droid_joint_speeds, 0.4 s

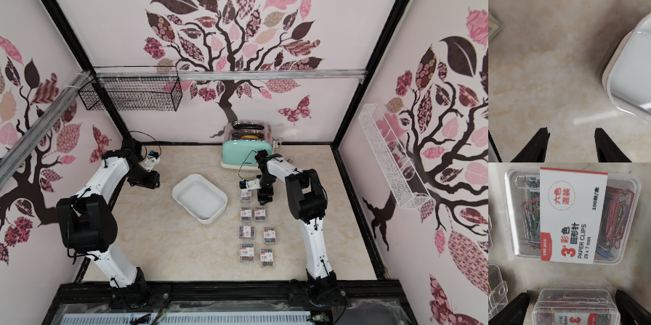R joints 19 130 98 -56 -8 -71, 409 -140 15, -1 14 -99, 100 1 -1, 87. L joints 6 104 87 -59 5 20, 389 328 144, 25 -6 -97, -25 -97 -1, 45. Camera -129 -60 899, 64 0 -77, -1 -100 -1

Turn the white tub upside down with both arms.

[0.00, 0.00, 0.00, 0.00, 0.00, 0.00, 0.06, 0.00, 0.00, 0.00, 0.00, 0.00, 0.00, 0.53]
